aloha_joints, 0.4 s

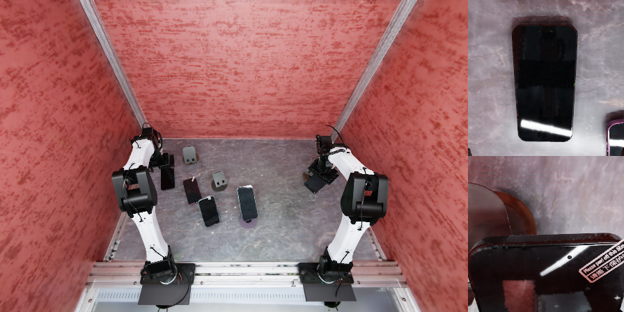R joints -4 111 88 -59 13 48, 391 -378 103, 11 -26 -96, -81 -59 7, 71. L joints 13 120 104 -63 0 0, 437 406 111, 19 4 -98, 23 -97 0, 94. Camera -118 59 877, 64 -1 -77, 0 -100 1
[0.235, 2.091, 1.813, -1.097, 0.005, -0.004, 0.99, -0.076, 1.935, 1.540, -1.037, 0.235, 0.836, 0.75]

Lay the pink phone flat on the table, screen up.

[0.235, 2.091, 1.813, -1.097, 0.005, -0.004, 1.00, -0.078, 1.790, 1.347, -1.078, 0.069, 0.853, 0.61]
